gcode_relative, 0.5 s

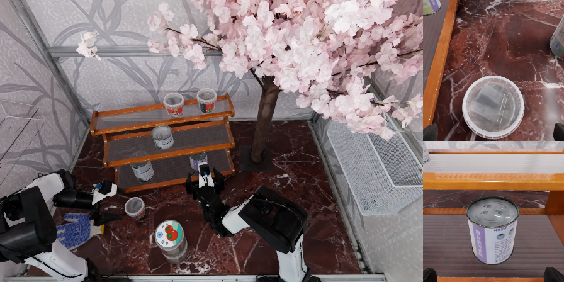R 369 -23 104, 96 20 -19, 20 -98 0, 92. L 252 266 96, 13 -83 -55, -99 -16 0, 93. Camera -112 -58 887, 63 0 -77, -1 -100 0

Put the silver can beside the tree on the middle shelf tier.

T1 G91 G1 X41.9 Y2.7 Z-13.7 A1.4 B-7.1 C-0.3 S93.4
T2 G91 G1 X0.0 Y0.0 Z0.0 A0.0 B0.0 C0.0 S93.1
